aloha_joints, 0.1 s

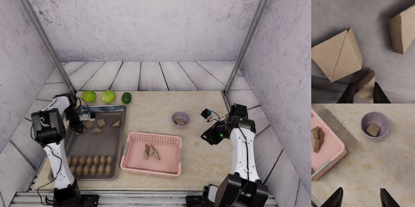R joints -19 70 64 -65 -29 -54, 266 -312 190, 43 37 -82, 64 -77 -1, 55. L joints 15 131 105 -73 1 75, 392 407 24, -12 -4 -99, -86 -50 13, 24. Camera -166 -79 887, 67 2 -74, 1 -100 -2
[0.261, 2.285, 1.834, -1.266, 0.017, 1.302, 0.28, -0.330, 1.222, 1.114, -1.135, -0.504, -0.943, 0.63]

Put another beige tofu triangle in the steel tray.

[0.264, 2.289, 1.838, -1.276, 0.023, 1.306, 0.46, -0.330, 1.222, 1.114, -1.135, -0.504, -0.943, 0.64]
